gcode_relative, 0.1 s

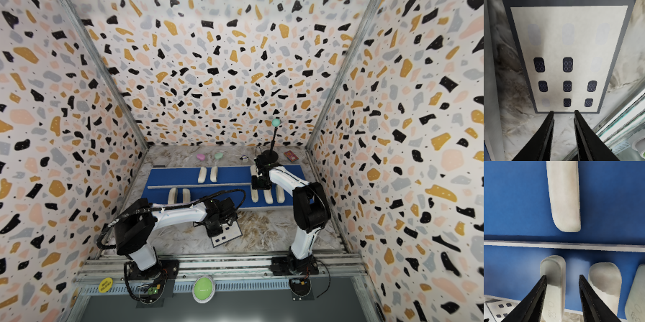R 367 -166 76, 26 15 -95, 3 -99 -14, 45. L 149 59 38, 2 2 -100, -93 -36 -2, 27. Camera -139 -40 873, 66 -4 -75, -3 -100 3

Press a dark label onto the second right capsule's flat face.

T1 G91 G1 X0.3 Y0.2 Z0.0 A0.0 B0.0 C0.0 S44.4
T2 G91 G1 X0.0 Y0.0 Z0.0 A0.0 B0.0 C0.0 S26.9
